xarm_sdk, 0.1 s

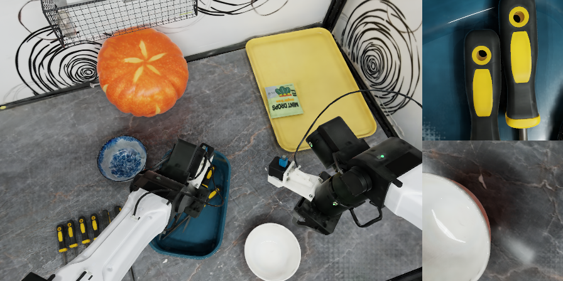R 220 -213 121, -1 31 -95, 55 -79 -26, 25. L 361 -21 18, 20 -22 -95, -73 -68 0, 14. Camera 148 -3 754, 41 -13 -90, -31 -95 0
right.set_servo_cartesian([220.3, -212.8, 121.0, -164.6, -9.2, 32.5])
right.set_gripper_position(247)
left.set_servo_cartesian([361.4, -21.0, 18.0, 179.9, -17.5, -47.1])
left.set_gripper_position(134)

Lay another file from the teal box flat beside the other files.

right.set_servo_cartesian([220.3, -212.8, 121.1, -164.6, -9.3, 32.5])
right.set_gripper_position(256)
left.set_servo_cartesian([357.1, -17.8, 13.1, 180.1, -16.4, -46.9])
left.set_gripper_position(108)
